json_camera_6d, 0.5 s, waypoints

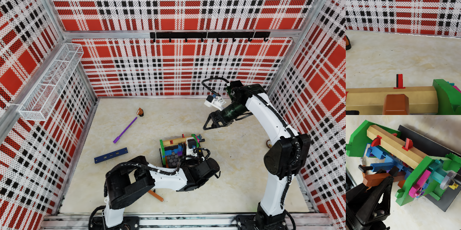R 166 51 804, -66 55 52, 60 -4 80, 78. L 65 143 839, -17 -63 76, 98 -14 11, 14. Camera 886, 0 -64 -77
{"right": {"position": [0.166, 0.051, 0.804], "rotation": [-0.458, -0.837, 0.300, 0.599, -0.041, 0.800], "gripper": 0.078}, "left": {"position": [0.065, 0.143, 0.839], "rotation": [-0.034, -0.763, -0.645, 0.984, -0.137, 0.110], "gripper": 0.014}}

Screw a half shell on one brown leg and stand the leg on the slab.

{"right": {"position": [0.166, 0.051, 0.804], "rotation": [-0.460, -0.835, 0.302, 0.602, -0.043, 0.798], "gripper": 0.079}, "left": {"position": [0.063, 0.143, 0.847], "rotation": [-0.036, -0.763, -0.645, 0.985, -0.137, 0.107], "gripper": 0.000}}
